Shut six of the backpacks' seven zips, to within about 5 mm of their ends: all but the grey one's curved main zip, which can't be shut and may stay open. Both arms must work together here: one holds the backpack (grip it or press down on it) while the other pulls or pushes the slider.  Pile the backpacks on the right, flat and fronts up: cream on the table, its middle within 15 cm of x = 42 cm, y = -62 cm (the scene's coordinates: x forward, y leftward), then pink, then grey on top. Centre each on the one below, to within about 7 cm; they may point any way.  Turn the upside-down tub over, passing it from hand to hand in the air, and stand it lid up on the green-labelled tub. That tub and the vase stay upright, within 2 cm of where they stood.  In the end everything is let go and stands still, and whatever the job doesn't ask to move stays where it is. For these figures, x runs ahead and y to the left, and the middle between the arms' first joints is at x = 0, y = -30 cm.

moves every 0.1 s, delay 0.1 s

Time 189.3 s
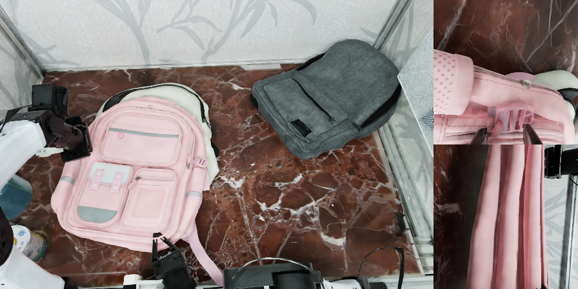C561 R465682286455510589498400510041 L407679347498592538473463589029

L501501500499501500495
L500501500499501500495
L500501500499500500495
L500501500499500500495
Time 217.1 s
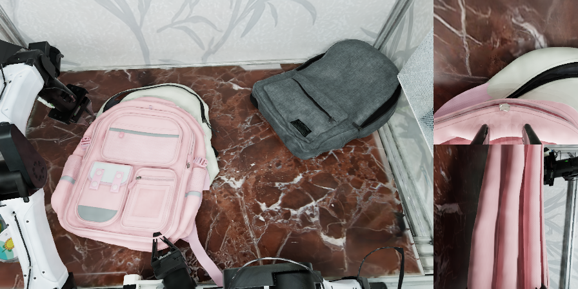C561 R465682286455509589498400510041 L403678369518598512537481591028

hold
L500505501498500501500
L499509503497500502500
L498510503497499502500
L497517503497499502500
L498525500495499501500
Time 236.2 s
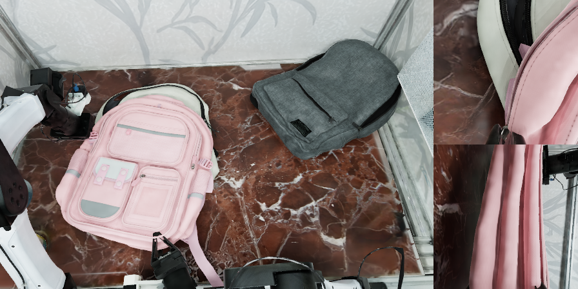C561 R465682286455510589498401510041 L405684361512597521599489493008

L500498500500500500508
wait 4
L500498500
L500498501
L500498501
L500498501
hold
L500498501
hold
L500498501
hold
L500498499
L499498496501499500500
L499497492501498501500
L498497487501497501500
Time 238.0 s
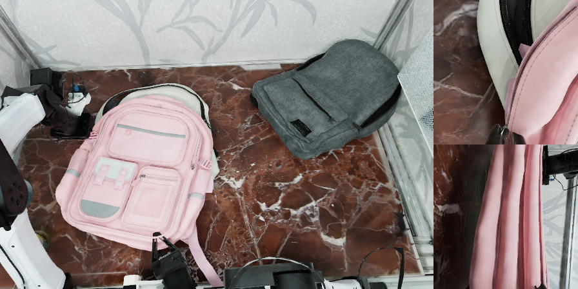C561 R465682286455510589498401510041 L405684361512597522599489493008

L499497482502495501500
L500496482502493500500
L502496483503492500500
L504496486504491500500
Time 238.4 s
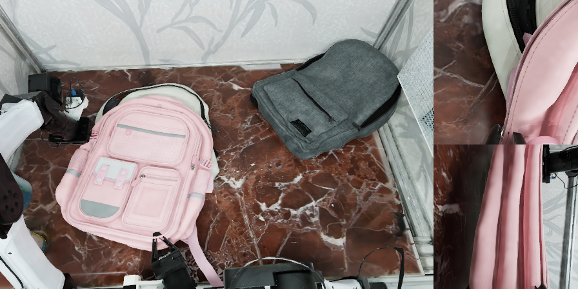C561 R465682286455510589498401510041 L404684356510597523599490498008

L505497488506490501500
L505497491506490501500
L502498495506491502500
L502498495505491501500
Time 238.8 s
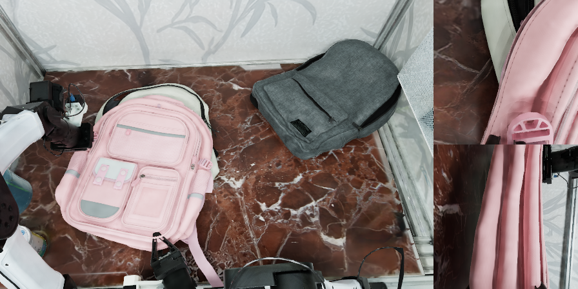C561 R465682286455510589498401510041 L406684353508596528599491504008

L505498493505491501500
L506498492504492500500
L507498491504492500500
L508498491503493499500
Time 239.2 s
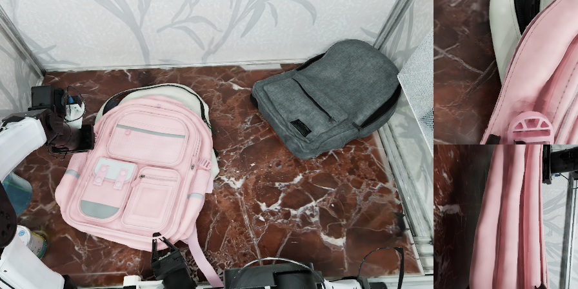C561 R465682286454510588498401510041 L406684353504594533599493508008

L508498491502494498500
L509498492501495497500
L509498492500496497500
L509499491499496496500
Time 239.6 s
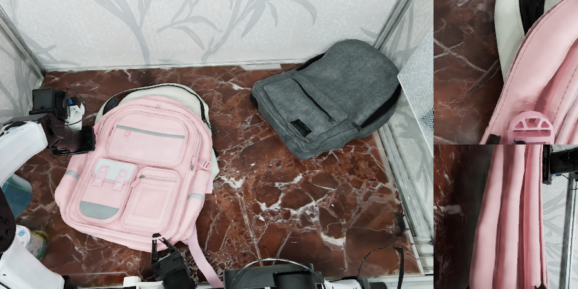C561 R465682285454510588498401510041 L405684352501594535599494511008

L509498491499497496500
L509498493499498496500
L509498494499498496500
R500501502 L509499495499499496500
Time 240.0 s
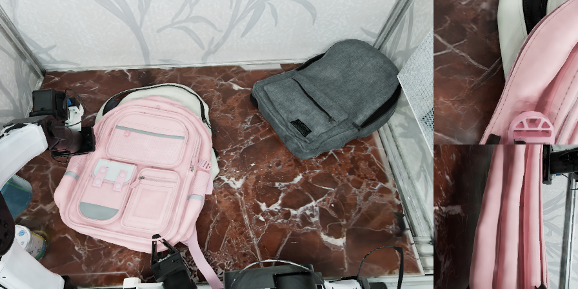C561 R465682285454510588498401510041 L405683352500593536599495513008

R500500502 L509499496499500496500
R500500502 L509499496499500496500
R500500502 L509499496499500496500
R500500502 L509499496499500496500
R500500502 L509499496499501496500
R500500503 L509499496499501496500
R500500502 L509499496499501496500
R500500502 L509499496499501496500
R500500502 L509499496499501496500
R500500503 L508497496499501496500
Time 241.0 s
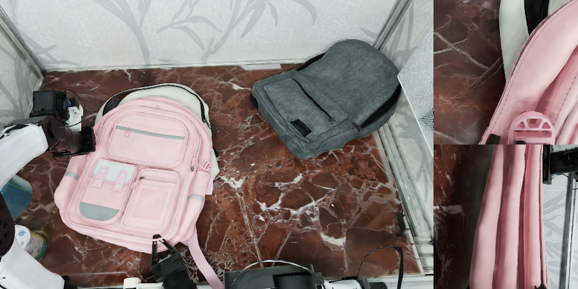C561 R465682285454510588498401510041 L405683351500593536599495515008

R500500503 L507496496499501496500
R500500502 L506493496499500496500
R500500502 L504491496499500496500
R500500503 L506490494500499497500
R500500503 L508490493502498497500
R500501503 L509491492502497497500
R499501504 L510492493502498496500
R500501506 L512493496502499496500
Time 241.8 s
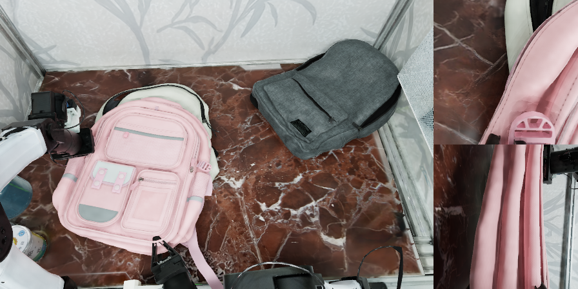C561 R465682283453509588499401510041 L404682350497593537598496518008

R500501507 L512494498501500495500
R500501507 L512494498501501495500
R500501507 L513494498501501495500
R500501507 L513494498501501495500
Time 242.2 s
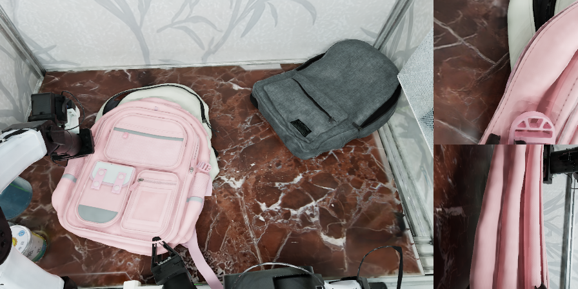C561 R465682283453509588499401510041 L404682349497593538598496519008

R500501507 L513494498500501495500
R500501507 L513494498500502495500
R500501507 L513494498500502495500
R500501507 L513494498500502495500
R500501507 L513494498500502495500
R500501507 L513494498500502495500
R500501507 L512494498500502495500
R500501507 L512494498500502495500
R500501507 L510496500499503495500
R500501507 L507498501498504495500
R500501507 L505500503497505495500
R500501507 L502501505497506494500
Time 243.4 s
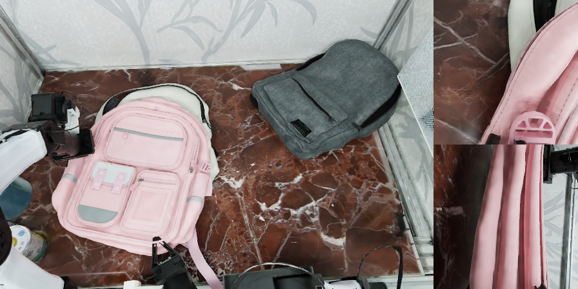C561 R465682283454509588500401510041 L404682349496593538598496519008

R500501507 L503502505497506494514
R500501507 L503503504498506495506
R499500507 L504503505499506497500
R499500506 L504505506499506498500
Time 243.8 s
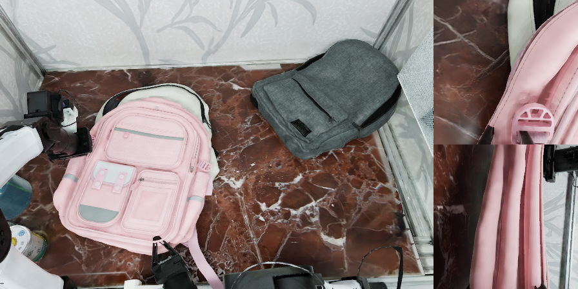C561 R465683284454510588497401510041 L406682349503594535598490518015

R499499504 L497504507500505501500
R500499502 L492504508501503503500
L492505507500503504500
L493504506499505503500
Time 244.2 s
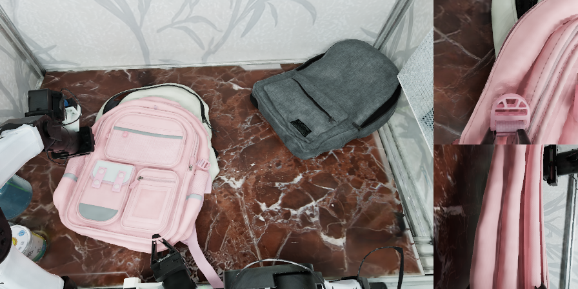C561 R465682285454510588497401510041 L407681349506594535598489515015

L493498506498507503500
L494492505498508502508
L495489503497509501508
L497495498497507500505
